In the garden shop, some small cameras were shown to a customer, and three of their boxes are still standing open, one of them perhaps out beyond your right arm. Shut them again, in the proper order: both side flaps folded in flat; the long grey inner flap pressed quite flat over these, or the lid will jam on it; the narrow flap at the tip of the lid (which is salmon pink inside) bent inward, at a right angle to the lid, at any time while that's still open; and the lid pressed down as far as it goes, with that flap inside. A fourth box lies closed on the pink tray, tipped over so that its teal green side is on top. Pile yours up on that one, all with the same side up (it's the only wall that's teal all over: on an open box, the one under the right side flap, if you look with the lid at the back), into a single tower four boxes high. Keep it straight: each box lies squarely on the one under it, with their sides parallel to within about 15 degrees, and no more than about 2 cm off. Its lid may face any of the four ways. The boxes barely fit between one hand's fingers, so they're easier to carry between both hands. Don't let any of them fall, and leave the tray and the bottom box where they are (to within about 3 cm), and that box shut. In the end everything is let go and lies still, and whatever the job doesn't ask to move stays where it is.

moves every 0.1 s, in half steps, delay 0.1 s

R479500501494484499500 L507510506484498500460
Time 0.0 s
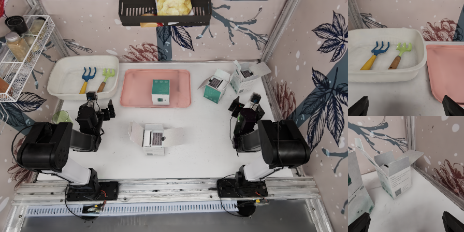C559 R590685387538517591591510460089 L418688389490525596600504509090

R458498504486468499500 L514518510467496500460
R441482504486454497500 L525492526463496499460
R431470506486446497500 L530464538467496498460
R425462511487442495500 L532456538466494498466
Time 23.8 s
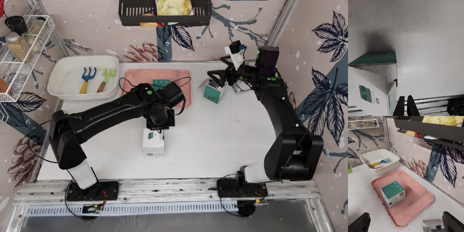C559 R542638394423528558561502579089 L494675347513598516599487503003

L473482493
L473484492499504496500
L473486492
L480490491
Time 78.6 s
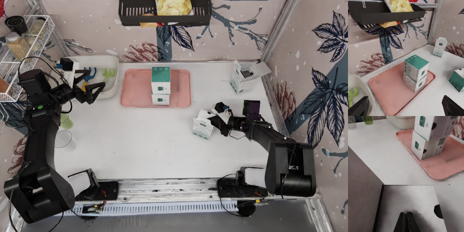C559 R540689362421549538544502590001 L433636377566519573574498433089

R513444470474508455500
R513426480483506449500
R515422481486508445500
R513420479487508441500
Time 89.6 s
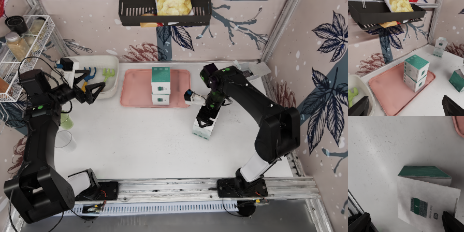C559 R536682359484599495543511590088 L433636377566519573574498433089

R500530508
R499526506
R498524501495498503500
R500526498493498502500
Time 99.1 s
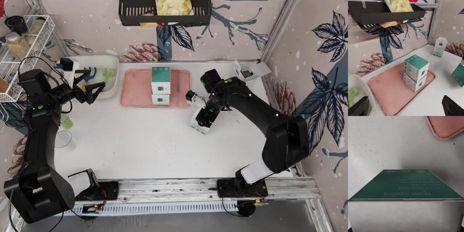C559 R537682363484597517554494584081 L433636377566519573574498433089

R469368542552528533490
R470360548556530534490
R469352550560530535490
R469346552561530537490
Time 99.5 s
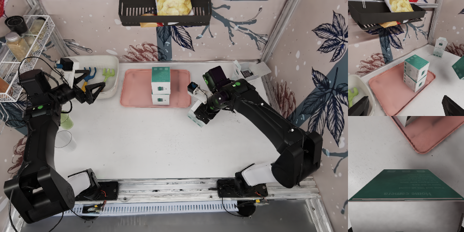C559 R534671365478591536565486575081 L433636377566519573574498433089

R469340554564532540504
R476364548554524533500
R476358550556526534490
R472350555559526537490
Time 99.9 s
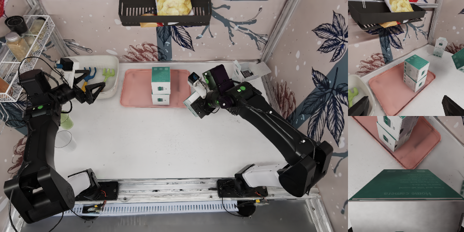C559 R530660368475581553574480564081 L433636377566519573574498433089

R474362549554522533504
R471346553559524539500
R481362545551520535500
R469352552559522539490
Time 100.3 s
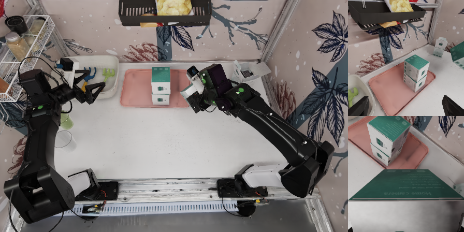C559 R527653372476572565580476555081 L433636377566519573574498433089

R459342558564524542490
R465354551558520541504
R457360560560524543500
R451366566561528545500
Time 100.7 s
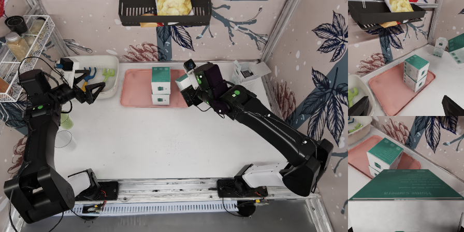C559 R521645377475559577585475546081 L433636377566519573574498433089

R435376573566530549490
R431384574569532554490
R438394571569532554504
R444396569567534555500
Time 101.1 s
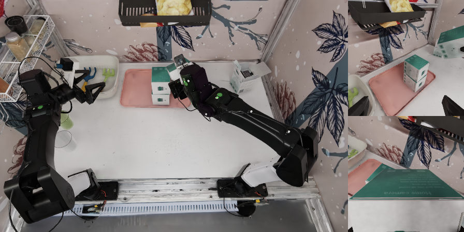C559 R510642385478540589591475534081 L433636377566519573574498433089

R452396563567532555500
R458394556567532557500
R464400549565530555500
R467404543561528554490
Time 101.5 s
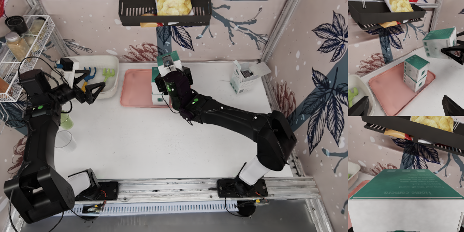C559 R499644395485520597596480519081 L433636377566519573574498433089

R466414539558526549504
R462420538556524548500
R469416550549516545500
R480412559543512543490
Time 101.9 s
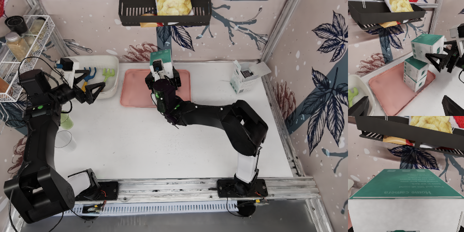C559 R490651403494504600598484507081 L433636377566519573574498433089

R499402549536508539490
R512418536531506534504
R519440523526506529500
R515446516523504526490
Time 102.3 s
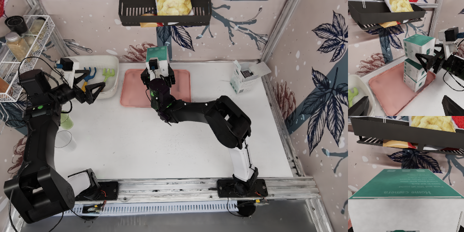C559 R487652410497497600599490503081 L433636377566519573574498433089

R510452509520502521490
R511450505520502521490
R512446503520502521490
R514452503520502521490
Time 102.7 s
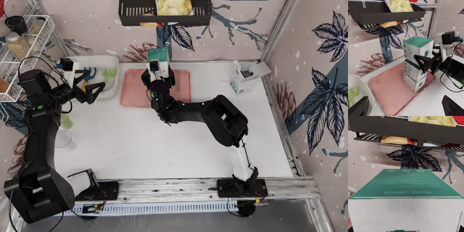C559 R487655411497496600600491502081 L433636377566519573574498433089

R514462503518502519490
R514466503516502518490
R514458503516502518490
R514454503518502519504
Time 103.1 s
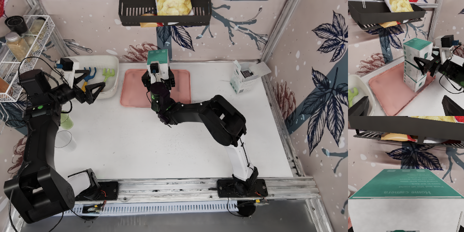C559 R487658411497496600600491502081 L433636377566519573574498433089

R514452503520502521490
R514452503518502521493
R514456503518502519493
R514458503516502518493
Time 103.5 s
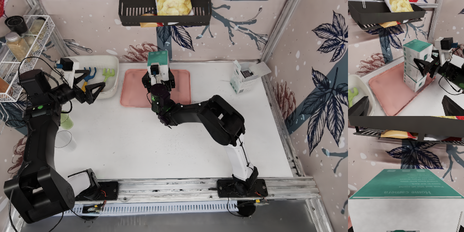C559 R487659411497495600600492502082 L433636377566519573574498433089

R512460503516502518490
R512458503515502516490
R512456503515502516490
R512458503515502514490
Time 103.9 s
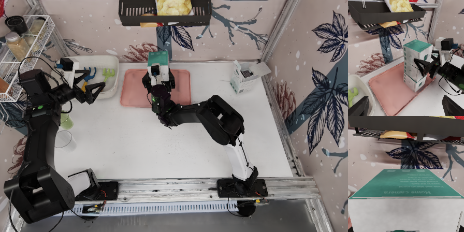C559 R487660411498494600600493502082 L433636377566519573574498433089

R512456503515502514490
R511456505513502513490
R512456503513500513490
R510458502511500513490
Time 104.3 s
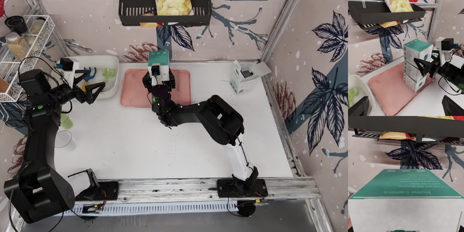C559 R488659412498493600600494501081 L433636377566519573574498433089

R506464499509500513490
R500470498508500508490
R499476498505498505490
R499480498
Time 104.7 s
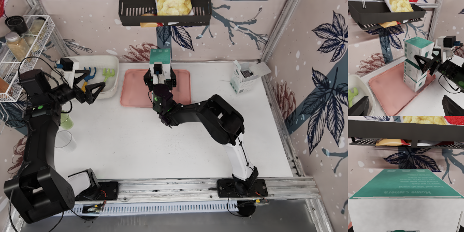C559 R489657412499489599600498500081 L433636377566519573574498433089

R499486498
R497486497
R499486498
R498486500
R498486500
R498488500
R498490500
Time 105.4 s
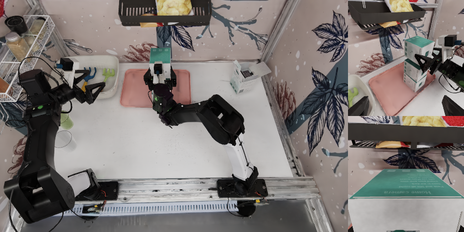C559 R489656412499489599600498501081 L433636377566519573574498433089

R498494500
hold
hold
R500504502
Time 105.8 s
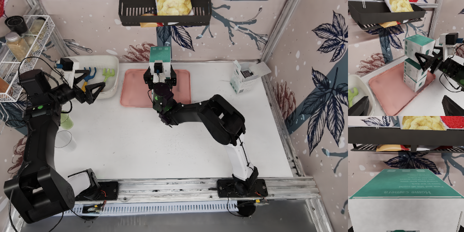C559 R489654412499488599600499501081 L433636377566519573574498433089

hold
hold
hold
R496508499501502502490
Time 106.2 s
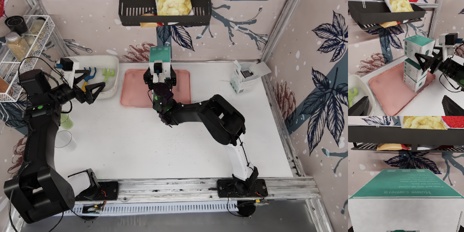C559 R489654412499488599600498501081 L433636377566519573574498433089

R495512497
R497514497
R497522497
R493528496
R491534496
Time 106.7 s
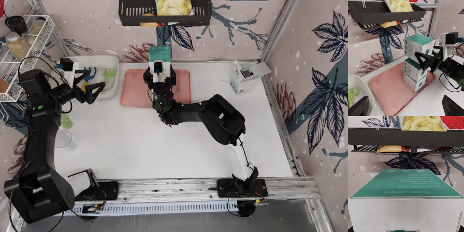C559 R489653412499487599600500501081 L433636377566519573574498433089

R488540497
R488548497
R488554499
R490558500
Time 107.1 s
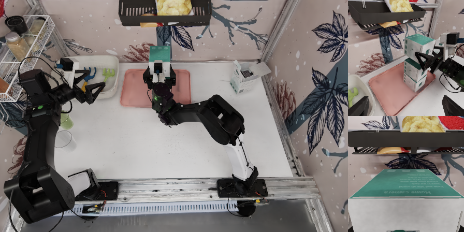C559 R488653412499486599600501501081 L433636377566519573574498433089

R492558498
R494556499
R495556497497502497504
R495560497495502495490
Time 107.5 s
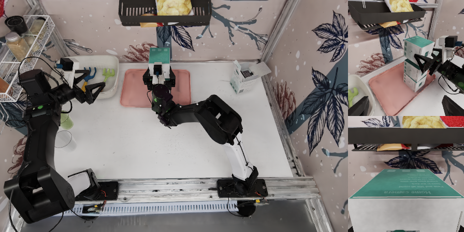C559 R488656412499486599600501501082 L433636377566519573574498433089

R495562497495502495493
R495568497495500495493
R495570497495500495493
R495570497494500492490
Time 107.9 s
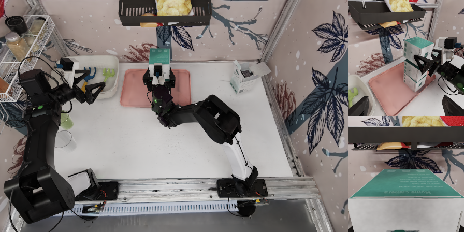C559 R488657412500485599600502501082 L433636377566519573574498433089

R495566495494502492490
R497562495494502492490
R497560495494500492490
R497558495494500492490
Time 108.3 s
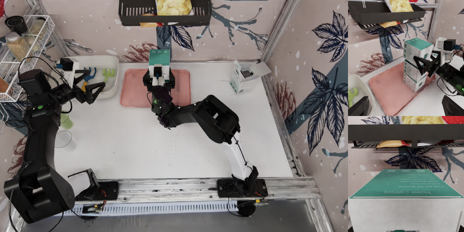C559 R487658412500485599600502501082 L433636377566519573574498433089

R497558495494500492490
R497560495494500492490
R497554495494500492490
R497538495495502495490
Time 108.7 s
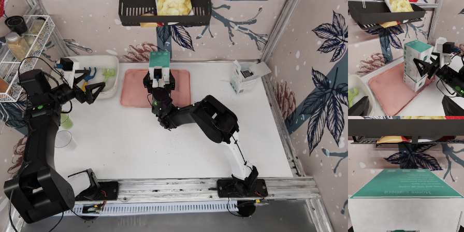C559 R487661412499486599600502501081 L433636377566519573574498433089

R497530497495502495504
R496528499493502494490
R496528499494500492493
R496528499492500492493
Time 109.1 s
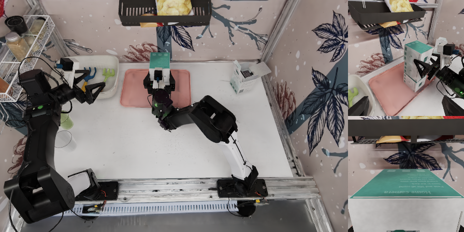C559 R488662412500484599600503500082 L433636377566519573574498433089

R496526499494500492493
R500500500500500500490
hold
hold
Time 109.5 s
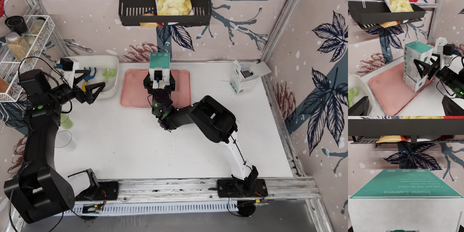C559 R488662412500485599600502500082 L433636377566519573574498433089

hold
R500500500498500500514
R500500502498500500508
R500500502498500500506
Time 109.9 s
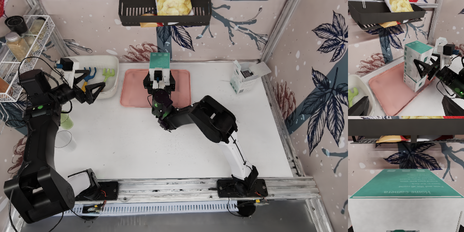C559 R487662411500485599600502500085 L433636377566519573574498433089

R503492503
R503490497
R503488488
R502488484
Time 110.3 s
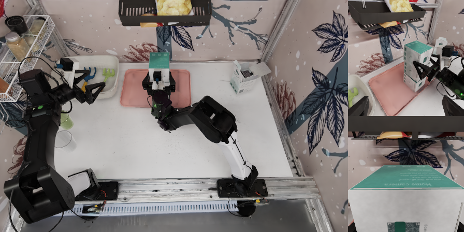C559 R487664411500487599600501500088 L433636377566519573574498433089

R503484480
R503474480505500505500
R503470478507500506500
R504462482506500508500
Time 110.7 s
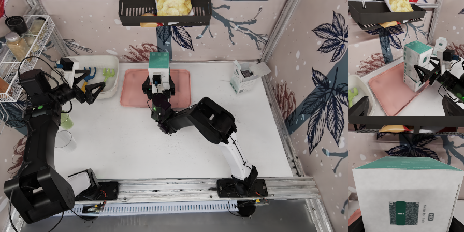C559 R487667408499489599600499500088 L433636377566519573574498433089

R505456487508500508500
R506454493508502508500
R508452494510502509500
R507450496510502509500
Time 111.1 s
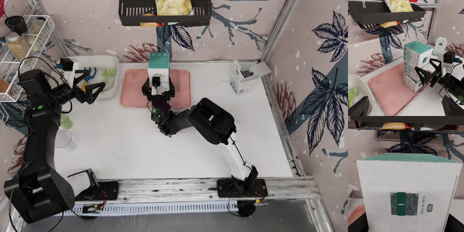C559 R486668407499490599600498500088 L433636377566519573574498433089

R507450496510500509500
R507454498508500508500
R507460498506500508500
R504474499505500505500
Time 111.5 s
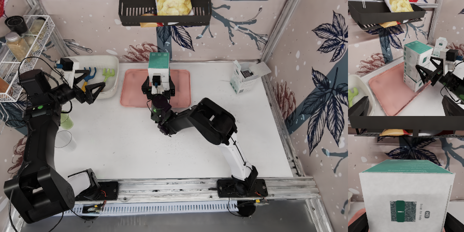C559 R487665407500487599600500500088 L433636377566519573574498433089

R502490500
hold
hold
R500504502
